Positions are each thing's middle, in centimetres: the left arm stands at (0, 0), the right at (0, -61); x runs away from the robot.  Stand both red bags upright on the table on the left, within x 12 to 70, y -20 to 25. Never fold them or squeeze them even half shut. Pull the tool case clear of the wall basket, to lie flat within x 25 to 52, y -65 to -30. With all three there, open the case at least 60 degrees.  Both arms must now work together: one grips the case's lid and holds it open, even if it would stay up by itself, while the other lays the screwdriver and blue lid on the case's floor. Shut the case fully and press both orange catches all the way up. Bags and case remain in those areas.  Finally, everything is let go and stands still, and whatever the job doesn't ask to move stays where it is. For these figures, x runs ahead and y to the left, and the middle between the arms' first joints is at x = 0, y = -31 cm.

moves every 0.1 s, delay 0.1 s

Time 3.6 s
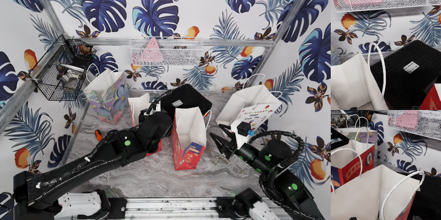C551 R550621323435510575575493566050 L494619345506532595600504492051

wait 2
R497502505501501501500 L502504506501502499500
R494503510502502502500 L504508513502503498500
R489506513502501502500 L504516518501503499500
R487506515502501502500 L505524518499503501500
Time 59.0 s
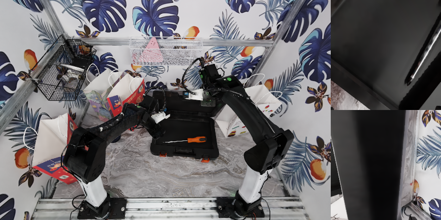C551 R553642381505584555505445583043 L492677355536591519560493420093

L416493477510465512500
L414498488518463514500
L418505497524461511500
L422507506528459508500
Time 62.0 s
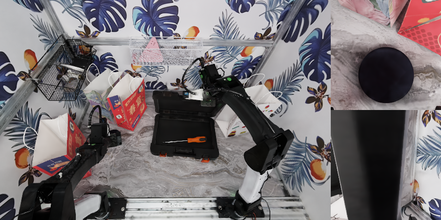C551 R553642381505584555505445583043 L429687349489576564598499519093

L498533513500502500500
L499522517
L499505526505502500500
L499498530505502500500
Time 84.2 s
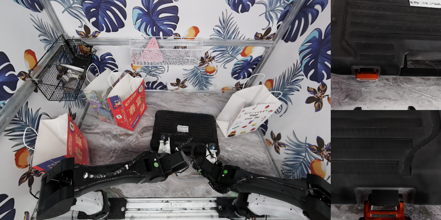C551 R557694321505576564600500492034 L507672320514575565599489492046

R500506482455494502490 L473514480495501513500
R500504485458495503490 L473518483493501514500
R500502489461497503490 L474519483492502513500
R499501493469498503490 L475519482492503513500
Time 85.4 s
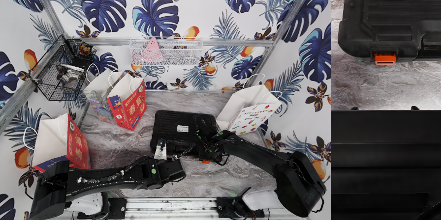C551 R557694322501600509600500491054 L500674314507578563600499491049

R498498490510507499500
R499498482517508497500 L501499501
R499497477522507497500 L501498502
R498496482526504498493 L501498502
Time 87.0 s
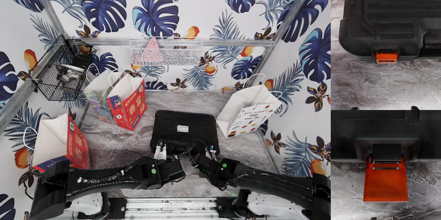C551 R555693311505590544600499491014 L500674314506578562600500490049

hold
hold
hold
R499500508500499500500
R500500516501498500500
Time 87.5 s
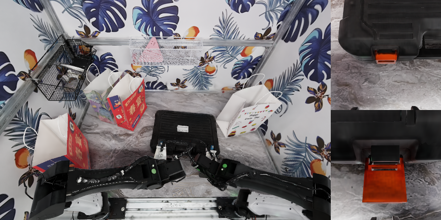C551 R555693311505589545600500491014 L500674314507578562600499490049

R499497519499497500500
R497496516497496500500
R493493516494495501500
R491488521494496503500
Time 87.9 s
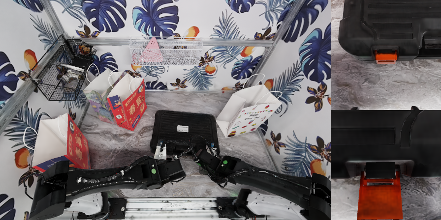C551 R557694314505590543600499491014 L500674314507578562600499490049

R494489526496498502500
R497491530498500502500
R495493526
R494493521503499502500
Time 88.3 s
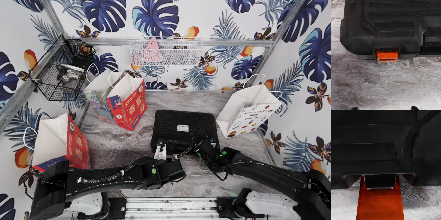C551 R558693318506594534599497490014 L500674314507578562600499490049

R492493515504498503500
R492493513503499503500
R492493513503499503500
R492493513503499503500
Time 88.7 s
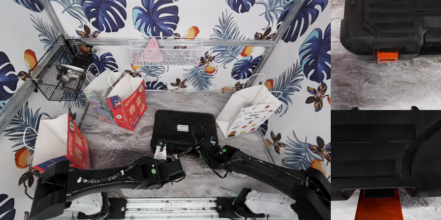C551 R558693319506594534600497491014 L500674314506578563600499490049

R492494512503499503500
R493495509503500503500
R495497505
R497498504
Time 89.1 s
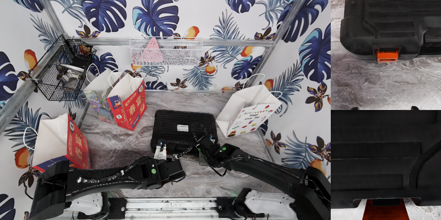C551 R557692321505594535600498491014 L500674314506578563600499490049

R497498504
R497498503
R497498503
R498498503
R498498503
R498498503
R503495494503502499500
R509492486504505496500
R513483478508505495508
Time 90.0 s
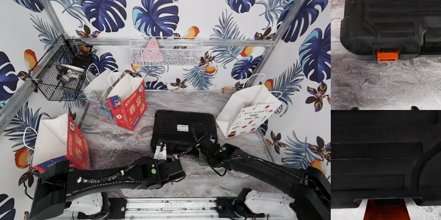C551 R556691322504593536600499491014 L500674314506578563600499490049

R519478469510506492508
R520474464510504492523
R520474461509502490519
R519478467506501490520
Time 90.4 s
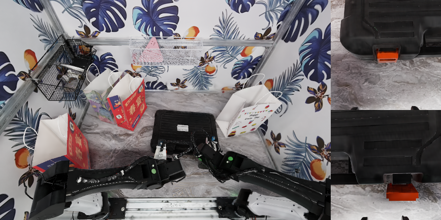C551 R552680318499585553599507492035 L500674314506578563600499490049

R518483473505500490510
R524495481501502489505
R527505485498502488500
R529509488496503487500
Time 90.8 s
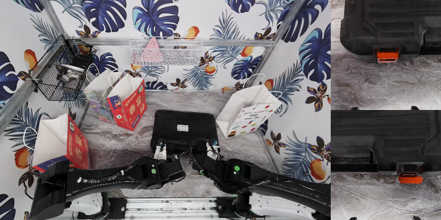C551 R549672313495579561599510495050 L500674314506578563600499490049

R527510489496502488500
R525510489495501488500
R524510489495501488500
R522510489495500489500
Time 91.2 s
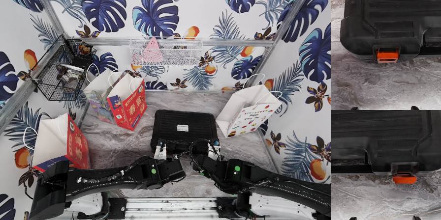C551 R551672312498579561599508493050 L500674314506578563600499490049

R519509490496500491500
R516508492497500492500
R512508494497500493500
R509507496498500495500
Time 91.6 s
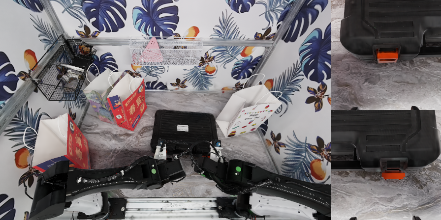C551 R554673311502580559600503492050 L500674314506578563600499490049

R505504498499500497500
R502503499
hold
hold
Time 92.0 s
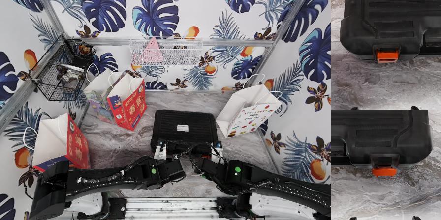C551 R556674310505581558600499492050 L500674314506578563600499490049

hold
hold
hold
hold
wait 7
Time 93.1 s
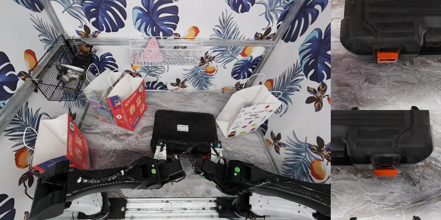C551 R556674310505581558600499492050 L500674314506578563600499490049

done
